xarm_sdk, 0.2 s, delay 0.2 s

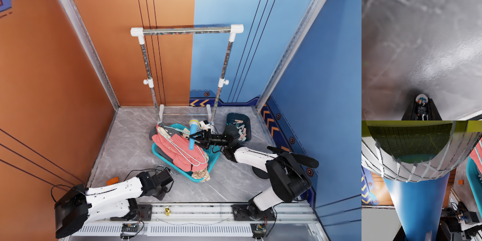R 281 3 255, 5 100 2, 1 2 -100, 28. L 100 172 18, 17 -9 -98, -49 -87 0, 17. Camera -127 57 878, 64 0 -76, 0 -100 0
right.set_servo_cartesian([280.8, 3.1, 254.6, -88.7, -0.4, -2.8])
right.set_gripper_position(252)
left.set_servo_cartesian([99.7, 172.3, 18.3, -179.7, -11.3, -29.5])
left.set_gripper_position(149)

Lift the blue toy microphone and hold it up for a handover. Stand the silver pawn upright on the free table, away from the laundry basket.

right.set_servo_cartesian([280.7, 3.1, 254.4, -88.7, -0.4, -2.7])
right.set_gripper_position(0)
left.set_servo_cartesian([117.5, 192.5, 24.7, -180.2, -11.7, -20.4])
left.set_gripper_position(0)
